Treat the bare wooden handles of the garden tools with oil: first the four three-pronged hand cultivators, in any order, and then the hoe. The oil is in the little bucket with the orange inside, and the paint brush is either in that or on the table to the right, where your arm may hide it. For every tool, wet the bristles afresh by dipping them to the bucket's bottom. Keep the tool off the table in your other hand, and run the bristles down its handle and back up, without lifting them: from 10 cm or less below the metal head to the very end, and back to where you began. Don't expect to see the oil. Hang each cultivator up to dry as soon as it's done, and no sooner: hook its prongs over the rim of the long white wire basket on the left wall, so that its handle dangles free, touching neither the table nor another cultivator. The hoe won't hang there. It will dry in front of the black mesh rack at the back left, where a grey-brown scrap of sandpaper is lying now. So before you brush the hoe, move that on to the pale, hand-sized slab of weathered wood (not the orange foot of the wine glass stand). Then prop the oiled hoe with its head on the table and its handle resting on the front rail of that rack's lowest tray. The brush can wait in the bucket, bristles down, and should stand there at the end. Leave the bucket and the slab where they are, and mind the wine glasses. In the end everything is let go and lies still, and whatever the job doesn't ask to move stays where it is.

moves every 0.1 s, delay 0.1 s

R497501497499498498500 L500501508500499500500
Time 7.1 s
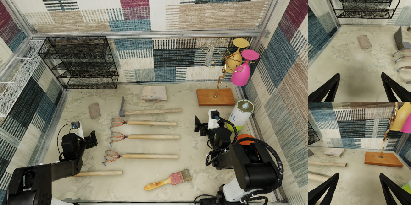C553 R552697375486513598599504513092 L397710361487548587599502514092

R494501493498497496500 L499501515499497499500
R488502487496494492470 L498502530499495498500
R483501481495491489470 L498497543500493498500
R482504479494490488483 L498496544500493498500
R482510478491490487500 L500498543499491498500
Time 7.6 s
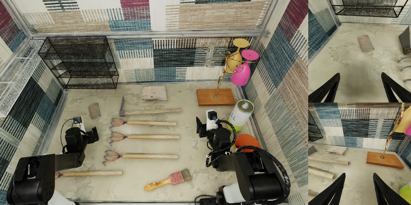C553 R548695372482516597598498519063 L397712370484550585598501518092

R481516476489489486500 L500501541498490498500
R481518475488489485500 L502504542497490498500
R478518471487487483500 L504505541497489498500
R475520468486486480500 L504506538497489499500
R474518466485485479500 L503505526498491499500
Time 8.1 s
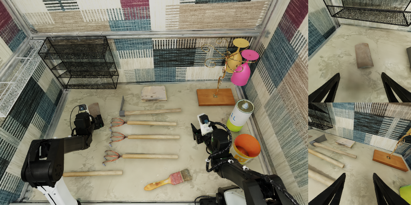C553 R538697363470530590592485536062 L400713390476552582596500529092

R475516467485485478500 L501504513498494500500
R478515467486486477500 L498502503498495500500
R479516466486487476500 L498500502499497500500
R481517465486487476500 L499498504
R483515466487488476500 L500497505
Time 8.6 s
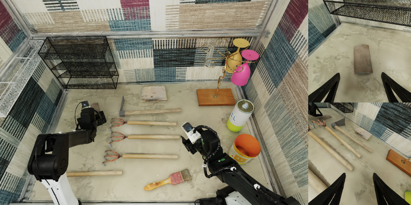C553 R525699351459548577577473558062 L400715392472555579594501533092

R485513467487488476500 L500497505
R485511467488488476500 L501497505
R485512467488488476500 L501499502
R486513467488488475500
R488513466489488475500
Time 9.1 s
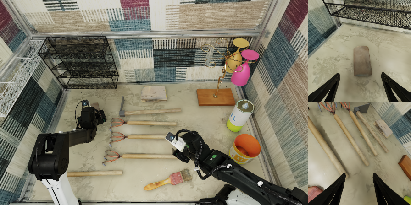C553 R512702337459571558552466578062 L400714393471554579594500534092

R488511467490488476500
R489510467490488476500
R489509468490488476500
R489509468490488476500
R490508467489488477500
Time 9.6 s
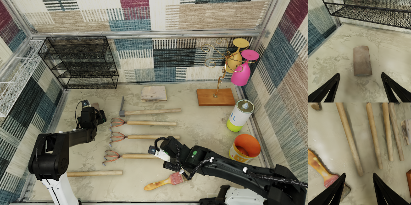C553 R502704326468585541527467590062 L400714393471554579594500534092

R491508467489488477500
R492508467489488476500
R492507465489487476500
R492507464489487475500
R494507463488487475500
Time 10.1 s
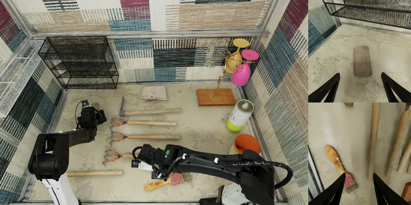C553 R490706315482595525502475597062 L400714393471554579594500534092

R497506466489487476500
R505505473491490480500
R510504476492491481500
R512502479492492482500
R509502480493492483500
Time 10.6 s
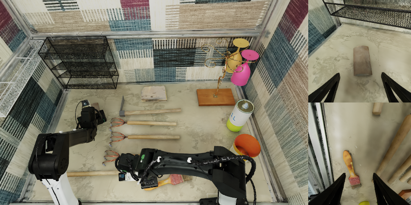C553 R481707306497599514484486598062 L400714393471554579594500534092

R511502482494492485500
R513502484494493485500
R515501488495494487500
R514500489496495488500
R514501489496495487500
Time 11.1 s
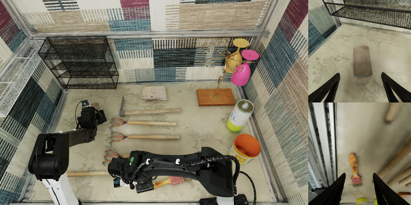C553 R479708302503599510478491597062 L400714393471554579594500534092

R512500488495494487500
R512501488495494487500
R516501490496496488500
R519500492497497489500
R519500494497497490500
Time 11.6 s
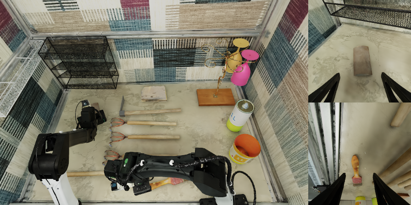C553 R477708300507599508474494596062 L400714393471554579594500534092

R518500494498497491500
R517500495498498491500
R517500495498498491500
R516500495498498492500
R513500496498498493500
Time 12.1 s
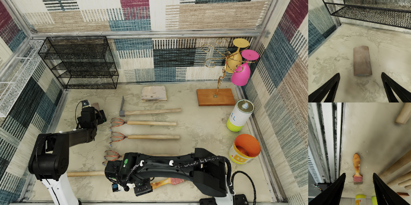C553 R479708299511599507473496596062 L400714393471554579594500534092

R509499497499499495500
R505499499
R502500500
hold
hold
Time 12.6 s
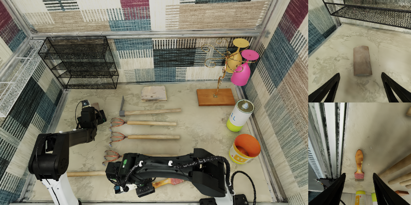C553 R481708298515599506471499596062 L400714393471554579594500534092

hold
R500505501 L499504504
R501510501 L498507507
R503523502500500501490 L495516515
R505534502500500501490 L493517524
R503529502500500501494 L494508523504501500500
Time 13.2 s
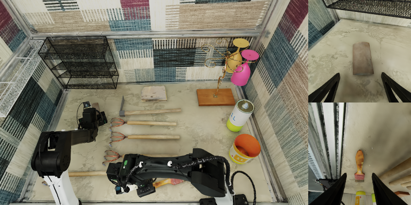C553 R484713298517598505471500596053 L400722395471557577594502534092

R498526504501500503500 L494502522505502500500
R495523504501501504500 L492497519506501500500
R499525504501501503500 L491500519504501501500
R499523504 L492502516503501501500
R499518504 L493504511
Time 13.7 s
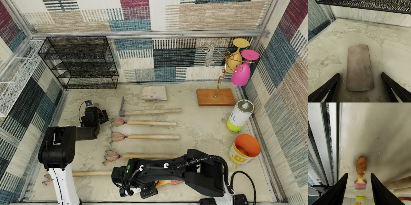C553 R484720297517598505471500596052 L400724400472555579594500533092

R498515505 L494504507
R499513505 L494505504
R500514505 L494506503
R502514505 L494506503
R502515505 L494507503
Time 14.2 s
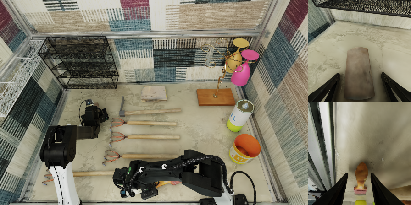C553 R484725297515599506470499595052 L399724403472553580595501533092

R502512505 L494507502
R501509505 L494507501
R501507505 L494507500
R501507505 L494507500
R501507505 L495507499
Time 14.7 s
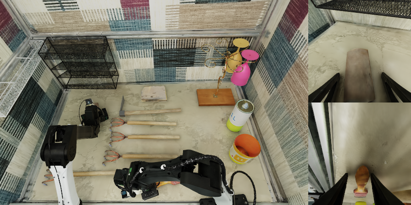C553 R485726297516599506470499595052 L398724404472552581595500533092

R501507505 L497507498
R501507505 L499507497
R501507505 L500507497
R501507505 L501507497
R501507505 L501507497
R501507505 L500507497
R501507505 L501506497
R501507505 L501506497
R501507505 L501506497
R501507505 L501506497
R501507504 L501506497
R501507505 L501506497
R501506505 L501505497
R501504505 L500504497
R501503505500501501460 L500503497498500499463
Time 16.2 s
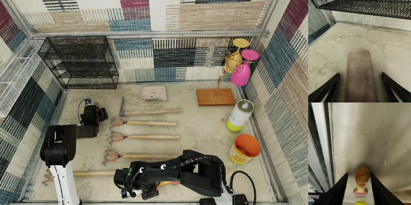C553 R485726297516599506470499595052 L397724404472552581595500532092

R501502505500501501460 L501503497498500499463
R501503504500501501466 L503502497498501499481
R501502502500501501473 L506503498
R501502502500501501473 L507503498
R501502502500501501473 L506503498
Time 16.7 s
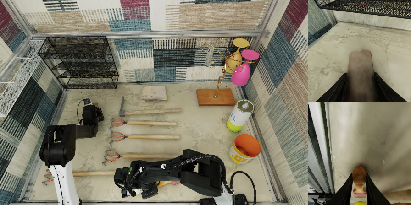C553 R485726298515599506470499596028 L396724404471552580594501534059

R501497502 L506496498499502499506
R501492502 L506490498
R501476502 L506474497
R501460502 L507458497
R501453501 L506452498
R501451500 L504447502503501501500
R505464500 L503448508507500501500
R507476499 L502450511510500502500
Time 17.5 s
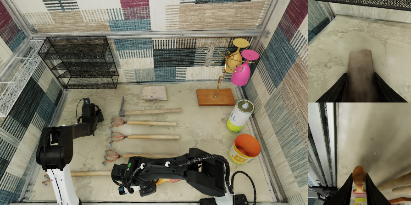C553 R483717299514599506471499596028 L397723400474562574595503532059

R507484499 L501451513512500502500
R504485499 L501451514513500502500
R502485500 L501451514513500502500
R501485500 L501451514513500503500
R501485501 L501450515513500503500
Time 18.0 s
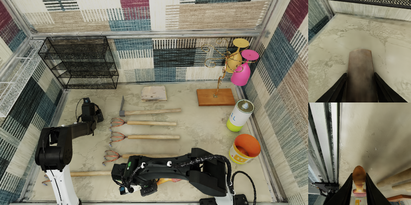C553 R485715299516599505471500596028 L397722399474563573595502532059

R502487502501501503490 L500451515513500502500
R510485507504504505490 L508453513510502502500
R518482512506508507490 L518456509507505501500
R525479516508511508490 L532461507504509500500
R524478520509513509490 L542464507503513499500
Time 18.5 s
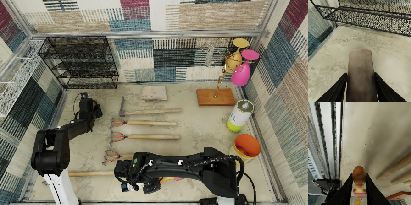C553 R488708300510599506474496597028 L400711401475559577595500530059

R523480522510513509490 L547468507502515499500
R523482522510514509490 L548473506501515499500
R522483521511514509490 L548476505500515499500
R521482521511514509490 L548476505500516499500
R514489517509510506490 L535477505501512499500
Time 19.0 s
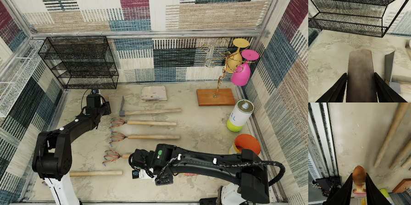C553 R500697307498599517492483598028 L419704402492563577599498512059

R515489518509511506490 L535476507502512499500
R518488519509512507490 L538477510503513500500
R522484522510513508490 L545476513503515500500
R523479523511514510490 L549480518503516500500
R522479523511514509490 L548488522502516500500
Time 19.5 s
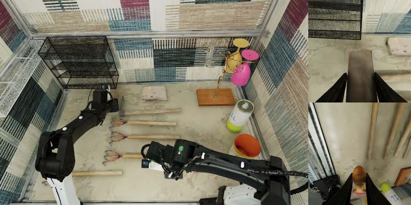C553 R508688312489596527507474596028 L433696404505563578600496496059

R522482523510514508490 L545499524501516501500
R514490518508511505490 L532510517499512502500
R514488518508511506490 L532512516498512502500
R515485519508511507490 L536508520500513502500
R519479523510513508490 L542503526502514502500
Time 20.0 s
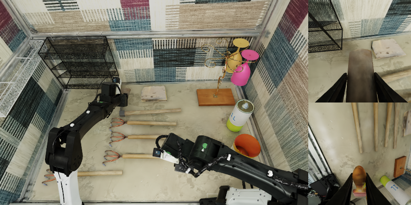C553 R517681317485592536522468592028 L446695411517564575598496482059

R513484519509510506490 L535503520502512502500
R513481520509510506490 L535509518502512501500
R514475523509511508490 L535513521503512501500
R518467526511513510490 L539515527504513501500
R510471521510509509490 L531514520503511501500
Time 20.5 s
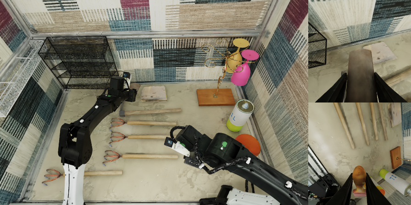C553 R527673323485588545539463584028 L459696419527561574595497469059

R509471520510508508490 L532516518504511501500
R511471522509509508490 L533516520505511500500
R516465526510511510490 L537516527508512500500
R509470520509507509490 L531516520506510500500
R508469520509506509490 L528517515505510500500
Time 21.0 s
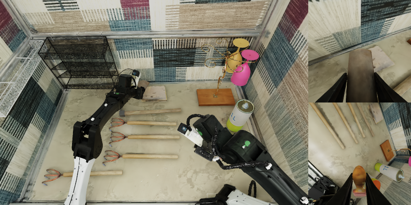C553 R536663328486582555555460573028 L470701426535558573591498458059

R509469521509506509490 L526514514505509500500
R515463526511510511490 L528510519507510500500
R507470522510506509490 L523510514506508500500
R507468522510505509490 L519512507503507500500
R509465525511506510490 L514514502501505501500
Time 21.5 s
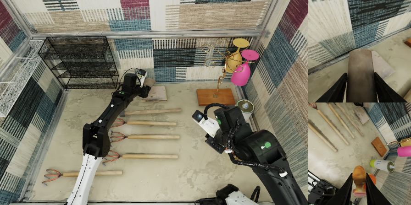C553 R544655331487578561565460565028 L476703431541555573588499452059

R515459529512509511490 L513509504503505500500
R507467525511505509490 L512508504503504500500
R508469525511504509490 L511508503503504500500
R513468526513506511490 L510508503503503500500
R516466527514507511490 L509508502502503500500
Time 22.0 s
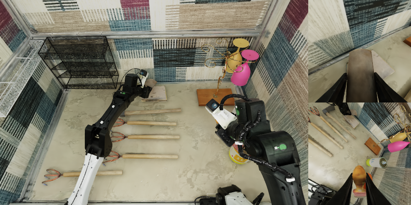C553 R554645335490571569578463550028 L477704432542555572587499450059

R518468524517506513490 L509508502502503500500
R520471521520505514490 L509508502503503500500
R526474517523506516490 L508508502502502500500
R526478514524504516490 L506504502
R525479514525501515490 L503502503
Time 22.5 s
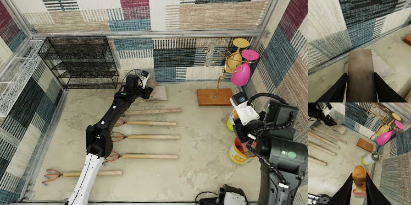C553 R566641335495561579592472528028 L479706431543555571586500448059

R525478515526499514490 L500498503
R527478514527499514490 L499493503
R527479512525498512490 L499492503
R517479511521496507490 L498493502
R514479510519495505490 L498495501
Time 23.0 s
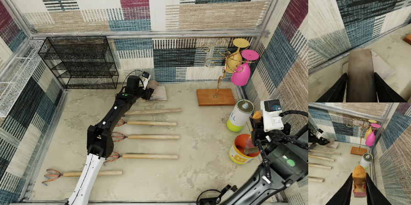C553 R581639334499539592599489505028 L480707432544554572585500448059

R515482509517496504490 L498496501
R520485506515499505490 L498498500
R518487506513499505490 L499498500
R513488506511498503490 L499498500
R512490506510498503490 L499498500
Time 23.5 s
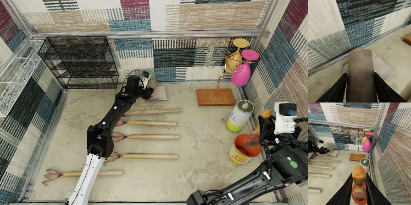C553 R585636334499527596600495503028 L480706432544553572585500448059

R512490505509498502490
R514491504508499502490
R514491504508499502490
R513493504508499502490
R510494504506499501490
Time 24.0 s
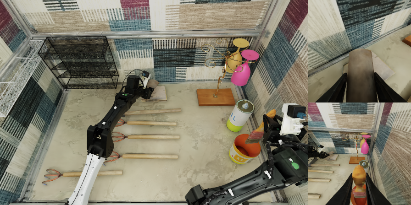C553 R589636334500521598600500500028 L480706432544553572585500448059

R508493504505498500490
R507493504504498499490
R506494504504498499490
R506494504504498498490
R506495504504498498490
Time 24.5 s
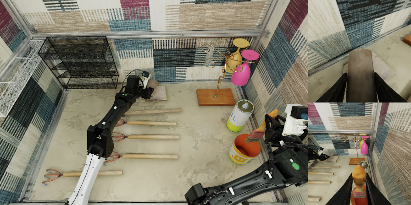C553 R590635334500519598600502499028 L480706432544554572585500448059

R505496503503498498490
R504496502502499498490
R502497502
R502499501
hold
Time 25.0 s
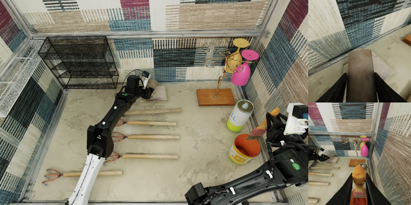C553 R590633335499516599600500501028 L480706432544554572585500448059

hold
hold
hold
R500507500 L500503500
R500513500 L500506500
R500524501499499499490 L500515500
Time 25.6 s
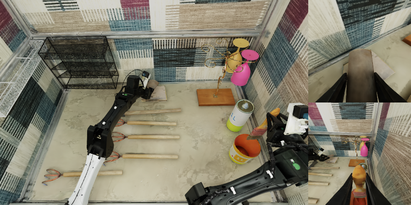C553 R591635335499516599600501501028 L480706432544554572585500448059

R500532502499498497490 L500524500
R498534503499496495490 L500526501
R498533505498494492490 L501520503
R497532507498493491490 L502509505505500499500
R498533508497492492490 L502509504504500499500
